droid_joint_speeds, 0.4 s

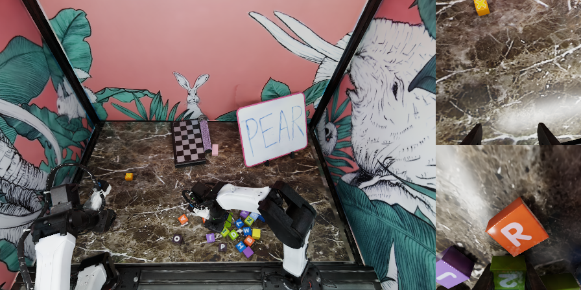R joints 53 107 63 -48 0 -14, 186 -55 17, -1 -1 -100, 92 -39 -1, 29. L joints 20 40 40 -64 14 28, 170 321 148, 47 -10 -88, -21 -98 -1, 54. Camera -136 -36 910, 63 -2 -78, -1 -100 2

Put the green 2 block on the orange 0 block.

[-0.05, -0.12, 0.41, -0.52, 0.01, 0.04, 0.80, 0.00, 0.00, 0.00, 0.00, 0.00, 0.00, 0.42]
